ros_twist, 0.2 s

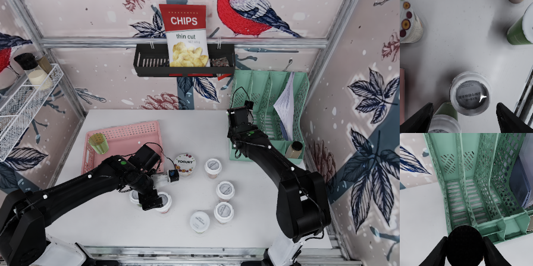R 475 -239 202, 76 -25 -60, -31 -95 1, 42. L 233 88 109, 9 -30 -95, -96 -29 0, 79. Camera -110 -65 877, 64 0 -77, 1 -100 0

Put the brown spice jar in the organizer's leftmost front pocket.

right_twist: {linear: {x: 0.000, y: 0.000, z: 0.000}, angular: {x: 0.00, y: 0.00, z: 0.00}}
right_gripper: {position: 0.037}
left_twist: {linear: {x: -0.012, y: 0.009, z: -0.015}, angular: {x: 0.04, y: 0.05, z: 0.00}}
left_gripper: {position: 0.079}
